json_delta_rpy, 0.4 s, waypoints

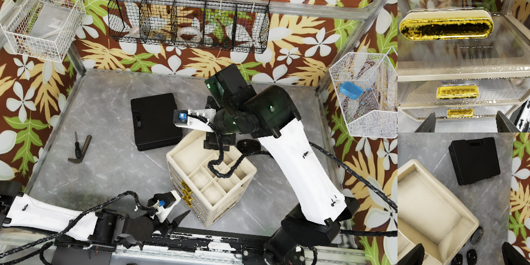R 253 -57 351, 38 36 -85, 91 2 41, 80. L 107 9 126, 63 -69 -36, -74 -68 0, 66. Camera -91 -46 887, 52 2 -86, 9 -100 3

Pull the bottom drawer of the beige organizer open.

{"left": {"position": {"x": -3.1, "y": 14.3, "z": -51.5}, "rotation": {"roll": 1.3, "pitch": 0.6, "yaw": 1.8}, "grip": 0.70}}
